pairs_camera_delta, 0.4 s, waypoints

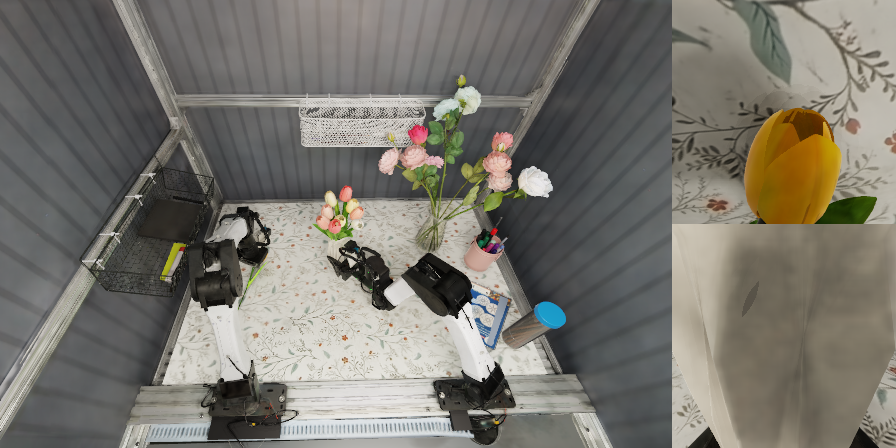R 3 103 967, -70 -49 52, 71 -54 45, 62. L -289 149 999, 1 63 78, 94 26 -22, 3. Camera 887, 0 -64 -77

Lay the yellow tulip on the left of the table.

R: position x=+0 y=+0 z=+0 grip=-5 | L: position x=+0 y=-2 z=-1 rotation rx=-0.2 ry=+0.1 rz=-0.3 grip=-3
